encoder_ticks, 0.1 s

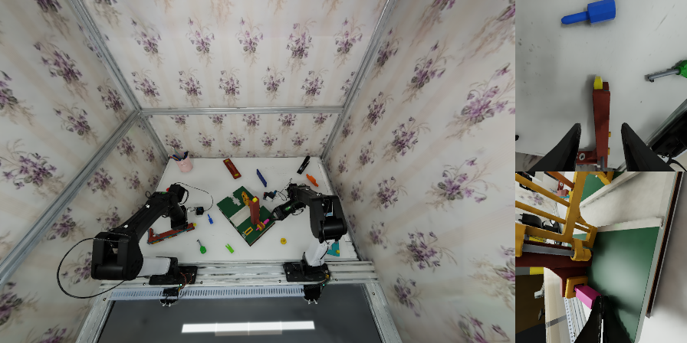R joints 6 103 57 -58 -52 -41, 235 -144 73, -22 78 -59, 56 -40 -73, 0. L joints -3 80 52 -63 0 68, 216 295 77, 0 1 -100, -94 -33 0, 47. Camera -128 -71 883, 65 -1 -76, -2 -100 0
2112,3217,2701,1384,1454,1579,0,2016,2955,2643,1334,2048,2818,47

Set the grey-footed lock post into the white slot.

2099,3238,2719,1354,1452,1548,0,2015,2959,2628,1355,2049,2806,48
